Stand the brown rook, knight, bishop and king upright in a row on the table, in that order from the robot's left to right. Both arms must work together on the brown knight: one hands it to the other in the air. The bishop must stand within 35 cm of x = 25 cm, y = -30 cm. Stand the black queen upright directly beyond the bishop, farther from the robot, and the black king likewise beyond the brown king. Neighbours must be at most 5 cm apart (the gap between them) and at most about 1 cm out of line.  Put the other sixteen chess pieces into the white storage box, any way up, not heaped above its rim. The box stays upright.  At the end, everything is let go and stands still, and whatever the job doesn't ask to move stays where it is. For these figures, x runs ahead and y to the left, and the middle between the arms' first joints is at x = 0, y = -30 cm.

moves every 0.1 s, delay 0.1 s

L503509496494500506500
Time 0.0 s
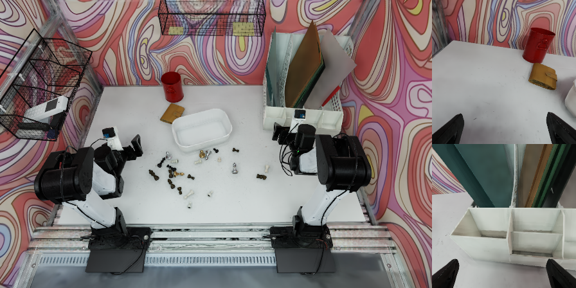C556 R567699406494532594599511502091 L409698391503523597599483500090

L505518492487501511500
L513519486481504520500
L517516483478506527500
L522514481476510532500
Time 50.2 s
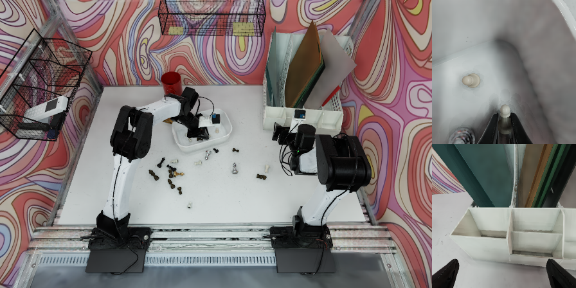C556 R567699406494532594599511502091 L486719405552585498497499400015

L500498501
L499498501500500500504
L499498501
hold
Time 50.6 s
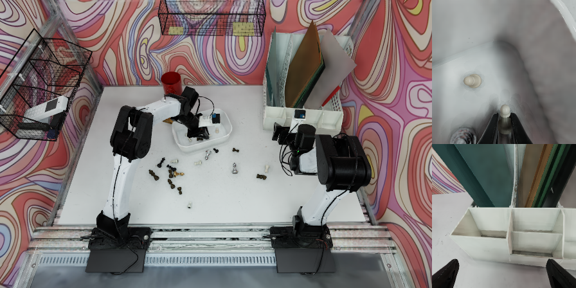C556 R567699406494532594599511502091 L486719406553585498497500400015

L499500500500500500490
hold
L499500499500500500504
hold
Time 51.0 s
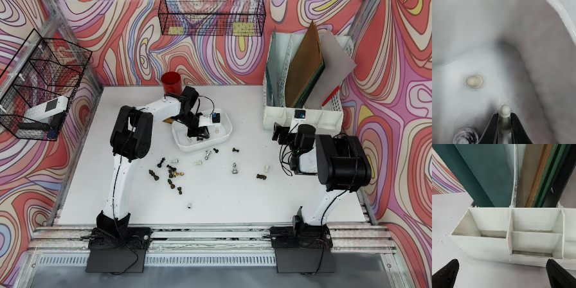C556 R567699406494532594599511502091 L486719406553585499497500400015

L498501498499499501515
L498501496498499501515
L496489493496499502510
L495476490495499502500
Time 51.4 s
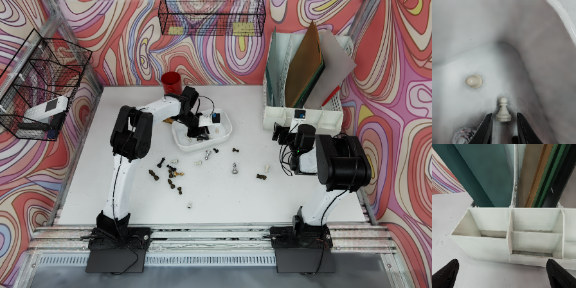C556 R567699406494532594599511502091 L486719405552585497497499400028

L494448490495499503500
L494424491497499503500
L491406489500498505500
L486401484502497507500
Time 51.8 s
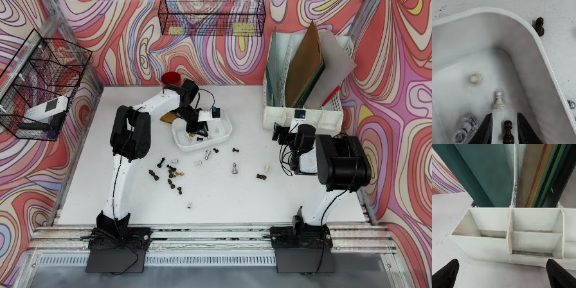C556 R567699406494532594599511502091 L486703405551586495497496400028

L475424466502496515500
L467450451502494521500
L460486437500492526529
L456508434500491528529
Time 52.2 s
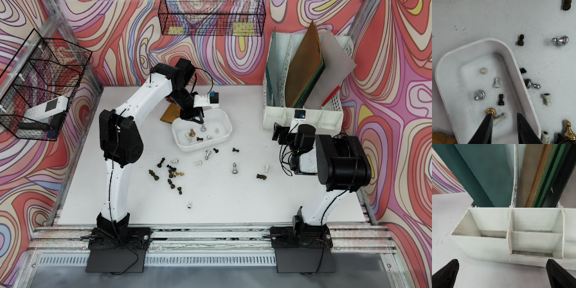C556 R567699406494532594599511502091 L480683394540592499499499400042

L455526438501490528515
L456534445505489527500
L463545454507490523500
L468552461509492520500
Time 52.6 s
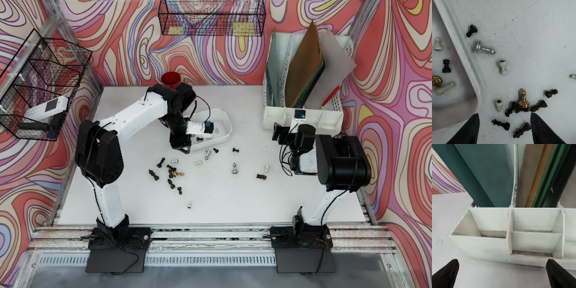C556 R567699406494532594599511502091 L466694369512599495504494400056

L479555480509494513500
L487555494509495507500
L495543507509496503500
L499535510508497501500
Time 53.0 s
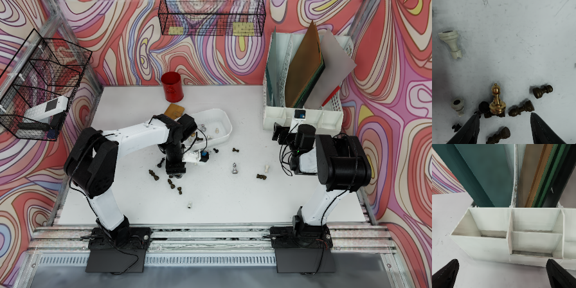C556 R567699406494532594599511502091 L460712359501600496507496400056

L500529510506497501500
L498527505503498503500
L500520505502498503500
L502514505502498504500
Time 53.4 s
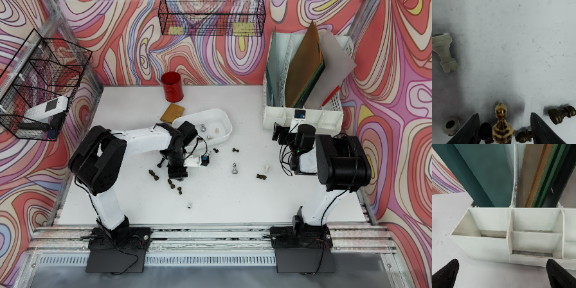C556 R567699406494532594599511502091 L461719361502600498508498400056

L501509504502498503500
L499505504502498503500
L498502505503498503500
L498501504503498503500
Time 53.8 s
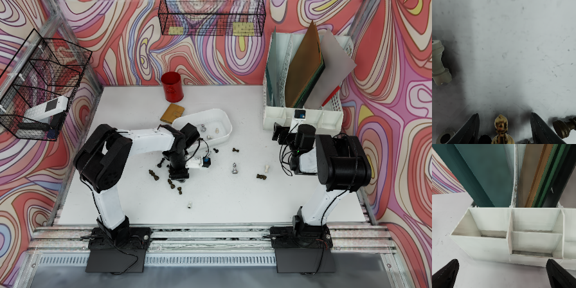C556 R567699406494532594599511502091 L462721361501600498508498400056

L498502504503498503500
L498501504503498503500
L498501504502499502500
L498501502
L499501501
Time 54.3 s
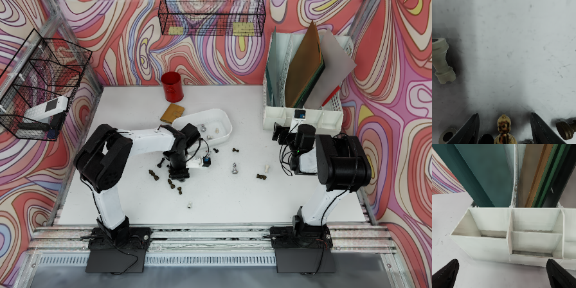C556 R567699406494532594599511502091 L461721362499600500509500400056

hold
hold
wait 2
L498486498499500501500
L497472496
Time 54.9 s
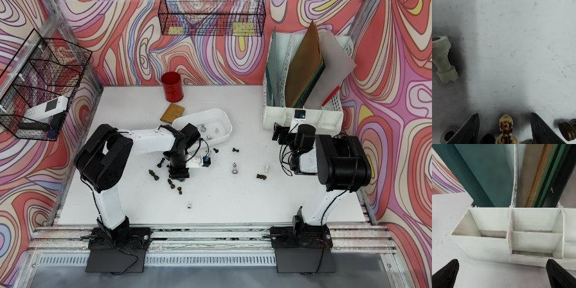C556 R567699406494532594599511502091 L461721362499600500509500400056

L499472498499500500472
L500477499500500499472
L499484497500500499485
L498489496
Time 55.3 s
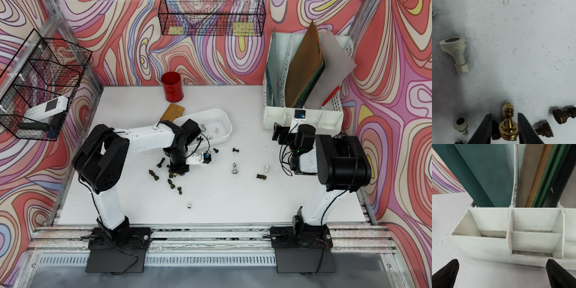C556 R567699406494532594599511502091 L462717363499600500509500400030

L498490497
L499490498
L500490499
L500491499
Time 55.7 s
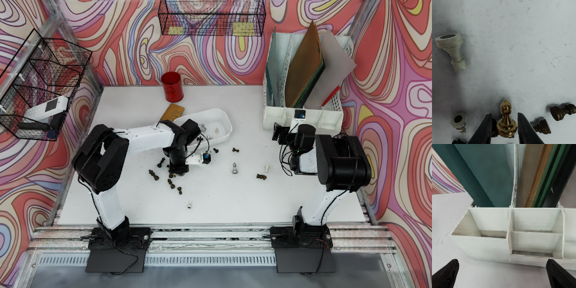C556 R567699406494532594599511502091 L461716362498600499509500400030

L500494500
L501497500
L501500500
hold
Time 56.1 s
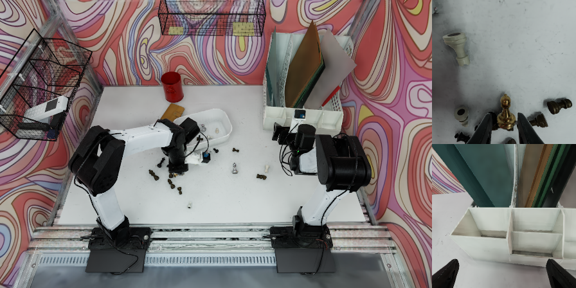C556 R567699406494532594599511502091 L461714362499600500509500400030

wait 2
L502508501501500499500
L503515503502499499500
L502521502
L500527499500498500500
L498525496498499502500
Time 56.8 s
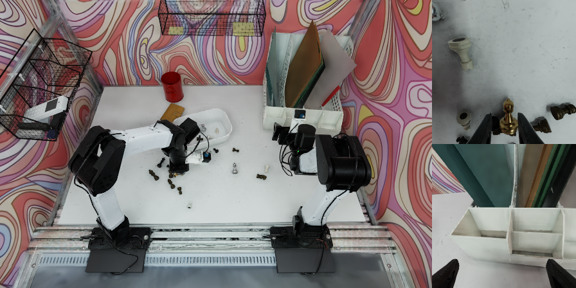C556 R567699406494532594599511502091 L462716363501600502510502401030

L497523495497499502500
L497517496498499502500
L497515495498499502500
L497513495498499502500
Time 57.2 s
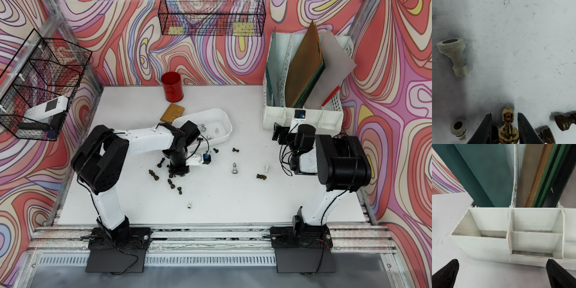C556 R567699406494532594599511502091 L462718363501600502510502401030

L496513495497499502500
L496513494497500502500
L496513494497500502500
L496511495498500502500
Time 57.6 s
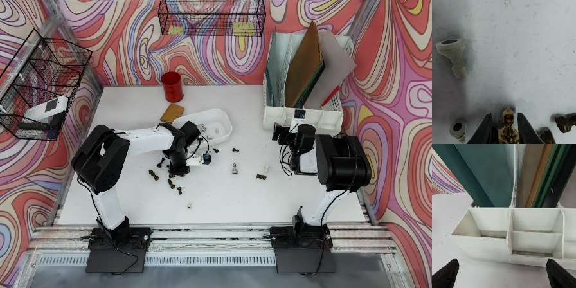C556 R567699406494532594599511502091 L462720362500600501510501401030

L498507497
L500502500
hold
hold
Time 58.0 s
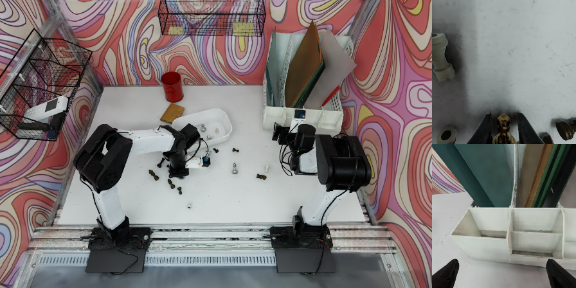C556 R567699406494532594599511502091 L461722362500600500511500401030

hold
hold
hold
L500500500500500501477
L500500500500500501477
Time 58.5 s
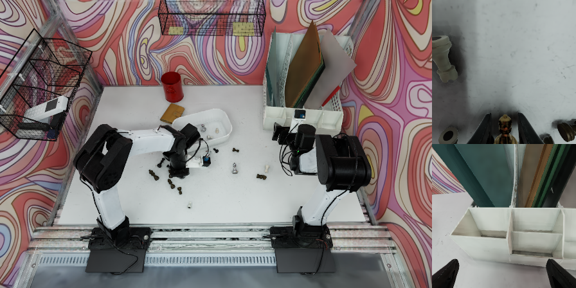C556 R567699406494532594599511502091 L461722362500600500511501401017

L500500500500500501489
L500500500500500500495
L500500500500500500495
hold
L498500499499500501490
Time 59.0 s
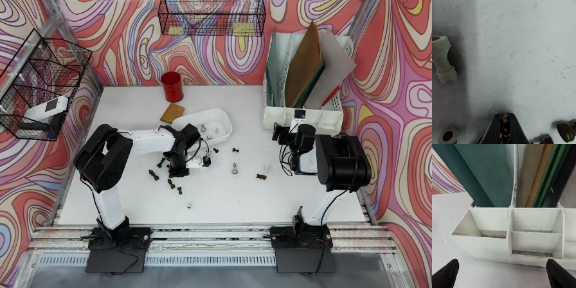C556 R567699406494532594599511502091 L461722362499600501511501401012

L497500497
L495487494497500502490
L493474491495500503490
L495448496496499502490
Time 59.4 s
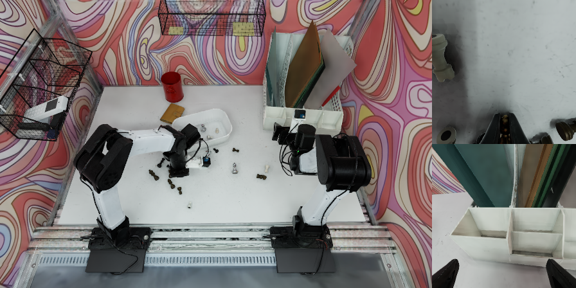C556 R567699406494532594599511502091 L460721360497600498511498401012

L499425503
L507419526502496494490
L511425543504492490490
L514450560503489487490
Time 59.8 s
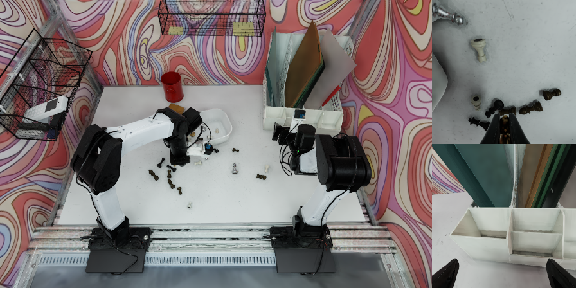C556 R567699406494532594599511502091 L465698370503600503513502401012

L515476570501487487490
L517506571500489487490
L519520570501489487490
L515536551502493489490
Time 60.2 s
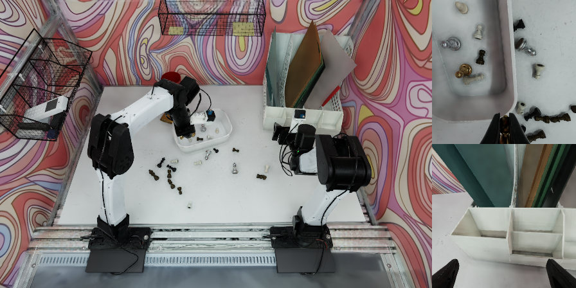C556 R567699406494532594599511502091 L470697393512599505527502404012

L513546537504495490490
L507543516502498494490
L503537506500499496490
L503521505501500496490
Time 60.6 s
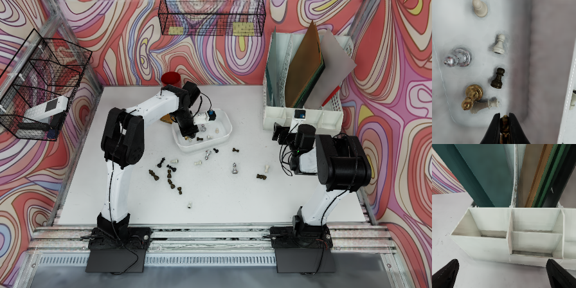C556 R567699406494532594599511502091 L471712399515599504531499405012

L503508506502500496490
L503500506503500496490
L503498506502500496490
L502499504502500497490
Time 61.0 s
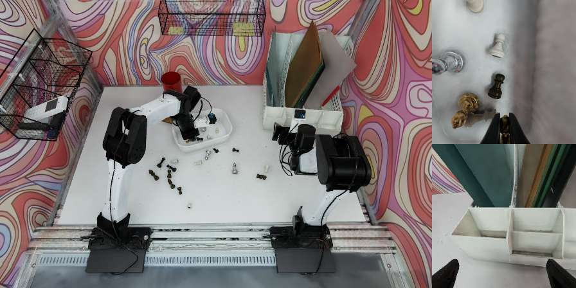C556 R567699406494532594599511502091 L472714399516599505531500405012

L501498503501500497490
L500498503
L500498502
L500498502
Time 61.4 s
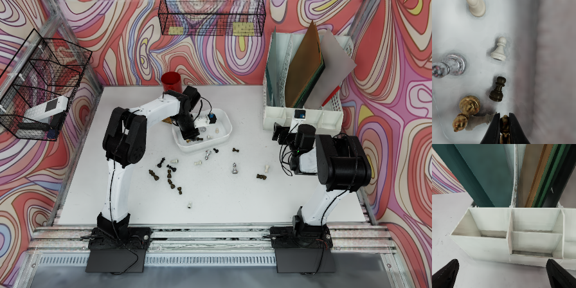C556 R567699406494532594599511502091 L472714400518598505531499405012

L500498501
hold
hold
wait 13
L499499498500500501527
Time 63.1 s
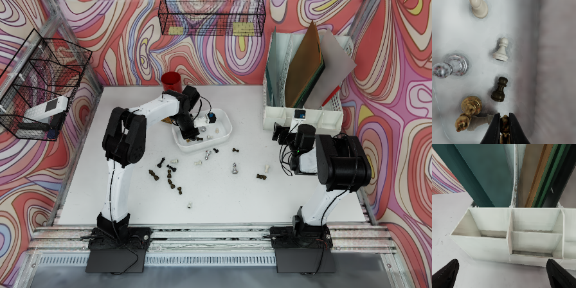C556 R567699406494532594599511502091 L472714400519598506531500405012

L498499497499500501527
L497488493498500502520
L495476491497500502500
L496450491498503502500
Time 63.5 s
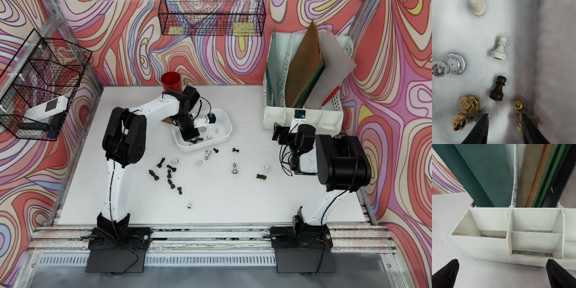C556 R567699406494532594599511502091 L471714398517598503531497405037

L498427494501506502500
L498426486506517502500
L494438471508527504500
L486470447507539509500
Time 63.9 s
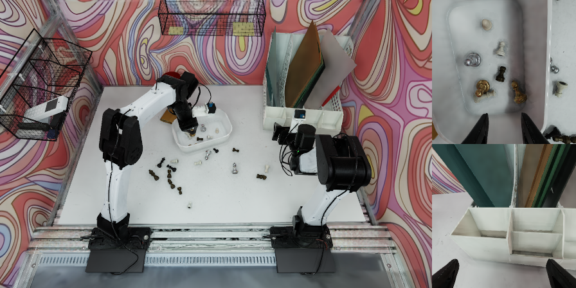C556 R567699406494532594599511502091 L471693398519598508520504402037

L487496434506548513500
L486518426505554514500
L488525431506556513500
L488529436507555510495
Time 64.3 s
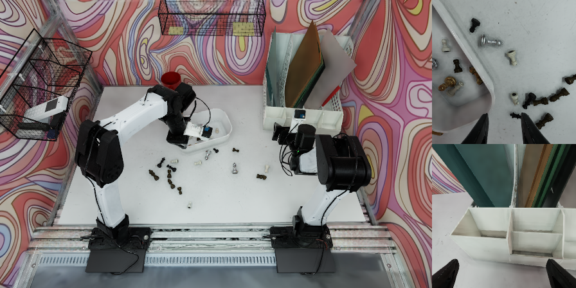C556 R567699406494532594599511502091 L465694372510600500471503404037

L490530440507555509495
L493535446506549507500
L494539452505544506500
L496538470503529504500
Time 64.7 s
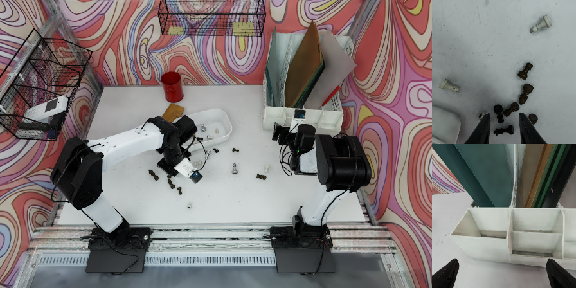C556 R567699406494532594599511502091 L461706349502600499427501431033

L497533486502516503500
L501519501503506501500
L503510505503503501500
L501506504
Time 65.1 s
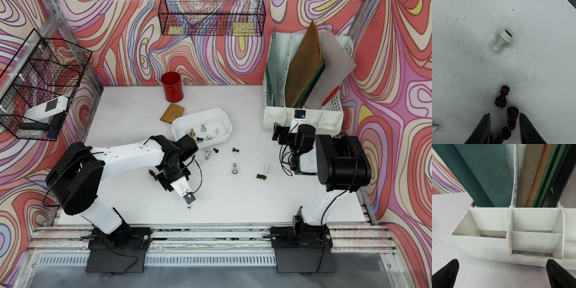C556 R567699406494532594599511502091 L460713345502600500419501441033

L500505502
L498505501500501503500
L498505500499501503500
L498505500499501503500
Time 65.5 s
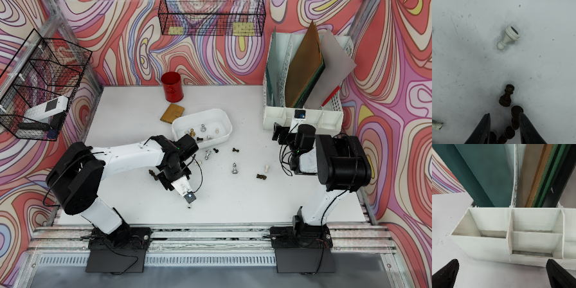C556 R567699406494532594599511502091 L460713346501600500419501442033

L499503500
hold
hold
hold
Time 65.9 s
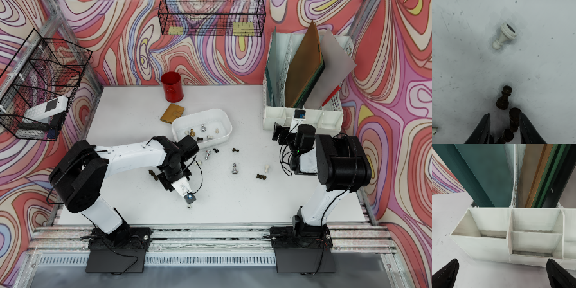C556 R567699406494532594599511502091 L460714346499600500418499442033

hold
L503506502501500499500
L505513503502501498500
L504519503
L501523500500501499500
L498518498
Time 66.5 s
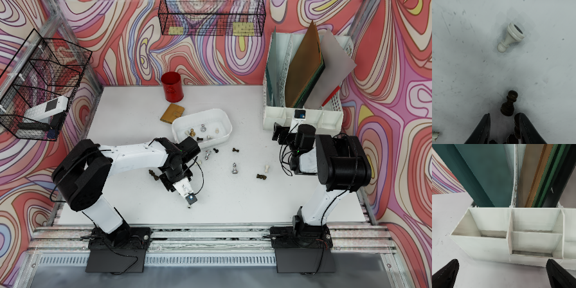C556 R567699406494532594599511502091 L461718346500600501418500443033

L498513498499500500500
L498507499
L498505499
L498504498
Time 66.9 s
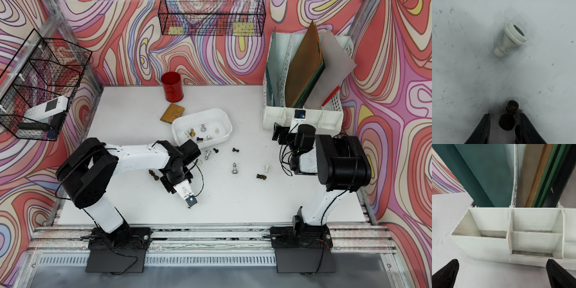C556 R567699406494532594599511502091 L461720346500600501418500443033

L497504498
L497504498
L497503497
L499502498
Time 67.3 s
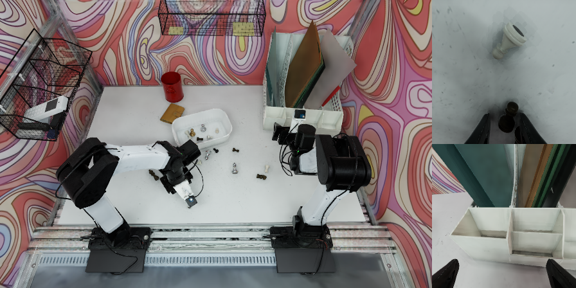C556 R567699406494532594599511502091 L460721346500600500418500443033

hold
hold
hold
L500500499500500500476
L500500499500500500476
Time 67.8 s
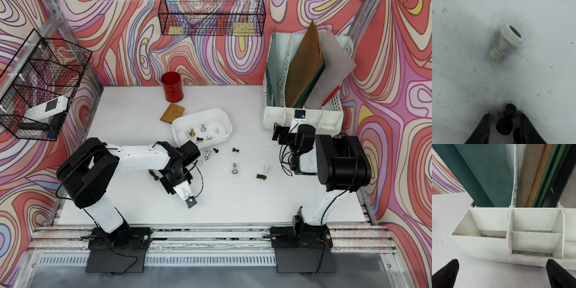C556 R567699406494532594599511502091 L460721346500600500418500443021

L499500498499500501488
L497500496498500501494
L494487494497499502494
L492474492496499503494
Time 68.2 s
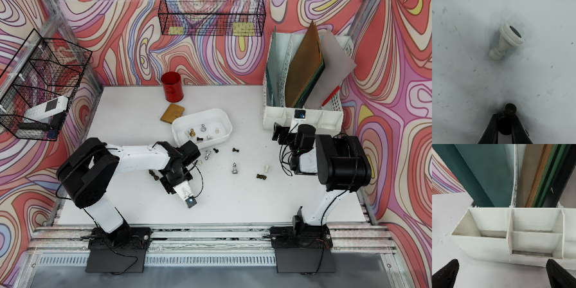C556 R567699406494532594599511502091 L460721346499600500418499443015

L497449500498493501490
L506426512502487497490
L519424539507471490490
L525436556508457485490
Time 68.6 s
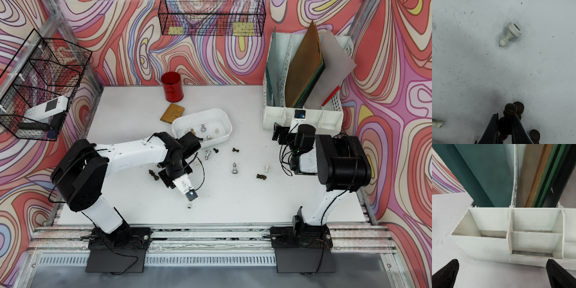C556 R567699406494532594599511502091 L463704351503600503423504436015

L526459569505446482490
L530477576502441479490
L533489580500439475490
L537491585501438472490
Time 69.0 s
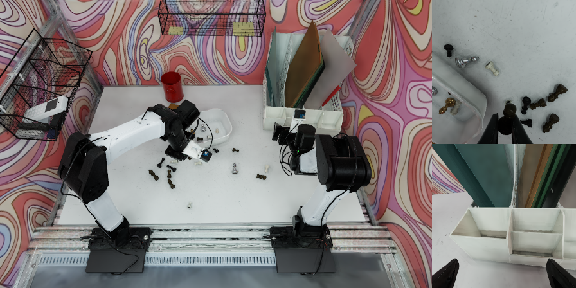C556 R567699406494532594599511502091 L470696373515598512469516406015

L541491590500439468490
L543491593500440465490
L541499592499444464490
L539506590499449464490
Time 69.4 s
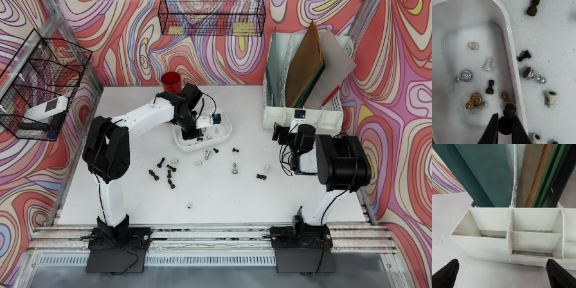C556 R567699406494532594599511502091 L481699398530593523530514406015

L531523570500463471490
L524535552502475479490
L514535528502486487490
L509531515502493493490
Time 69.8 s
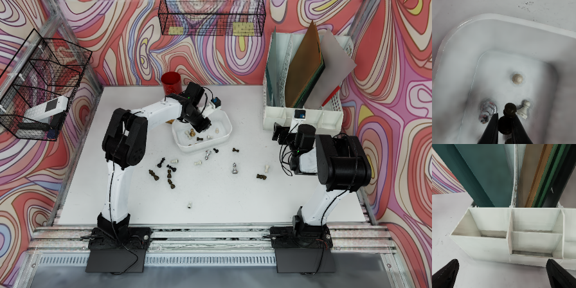C556 R567699406494532594599511502091 L487713413538588529559501419015

L506515510503496495490
L506502512505498496490
L506494512505498496490
L506493511505498496490
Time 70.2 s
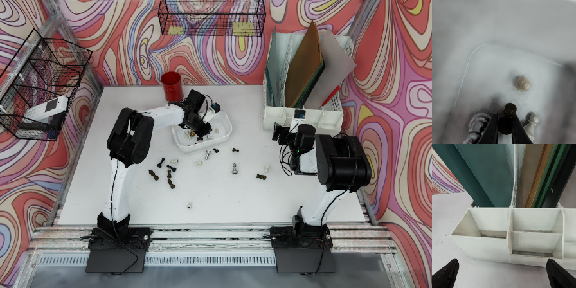C556 R567699406494532594599511502091 L487719413539587529561500421015

L505494510504498497490
L504494509504499497490
L504495507503499498490
L502497505
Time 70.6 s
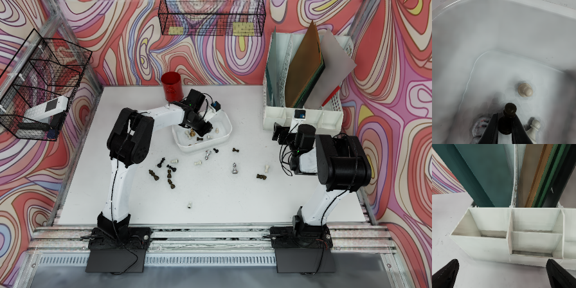C556 R567699406494532594599511502091 L488718414540586532562500421015

L501498503
L501499502
hold
hold
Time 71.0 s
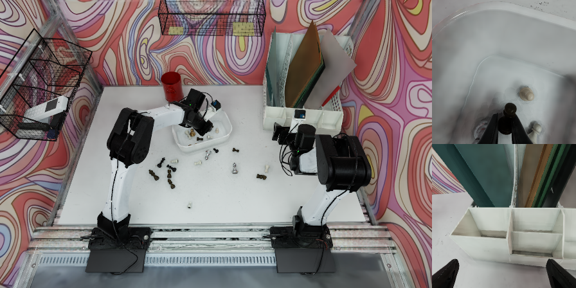C556 R567699406494532594599511502091 L488717415541585533562501422015

hold
L499500499499500500515
L499501498499500501515
L497489496497500502512
L495477493496500502500
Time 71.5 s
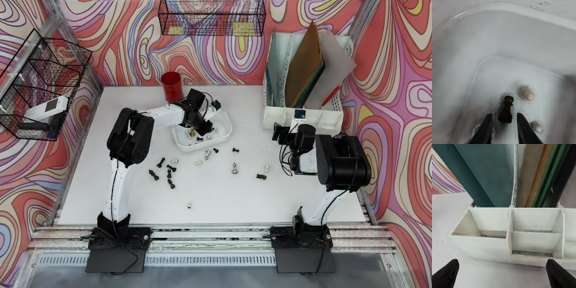C556 R567699406494532594599511502091 L488717415541585532562500422028

L494452489494498502500
L493432485494496502500
L490429464489491503500
L486433445486486504500
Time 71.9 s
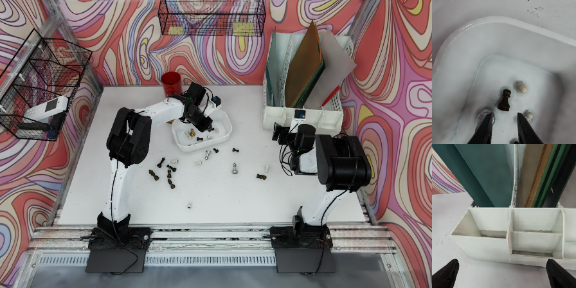C556 R567699406494532594599511502091 L487706413538588528565496424029

L480456420479481507500
L478478404475478510500
L474500394471475513500
L471508395471474515500
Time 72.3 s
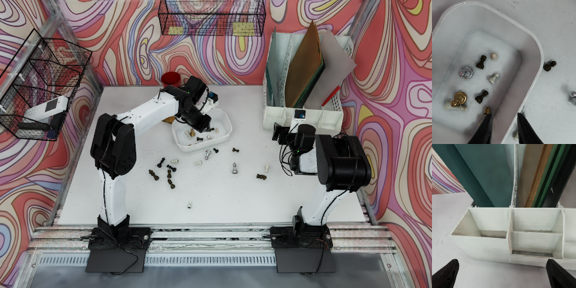C556 R567699406494532594599511502091 L484695389530594516577486438029

L470508398473472516521
L469505400475472517521
L469505400477472518511
L469506401479472519500
